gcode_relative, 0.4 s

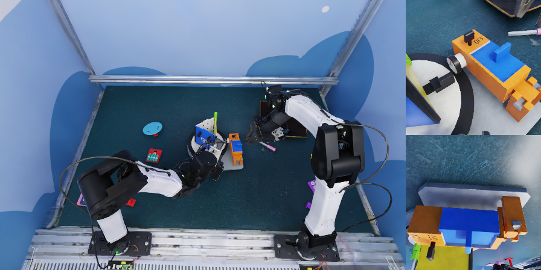R 366 -140 110, -6 52 -85, -98 -17 -3, 17. L 302 -20 85, 74 -47 -48, -56 -83 -5, 9. Camera -123 27 847, 57 2 -82, 2 -100 0

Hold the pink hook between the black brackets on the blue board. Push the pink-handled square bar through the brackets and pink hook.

T1 G91 G1 X-2.0 Y-30.9 Z-1.8 A-7.5 B-17.0 C19.4 S23.0
T2 G91 G1 X12.8 Y97.0 Z11.2 A11.5 B2.4 C2.5 S10.2
